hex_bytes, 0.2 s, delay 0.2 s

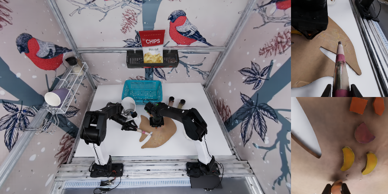R 80 862 408, 1 100 -2, 100 -1 2, 12. L -73 788 360, 81 52 -28, -11 -33 -94, 24. Camera 891, 0 77 63, 100 0 0

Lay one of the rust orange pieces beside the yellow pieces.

7FF80182C800800800FFF8008008007FB8007F8FFF
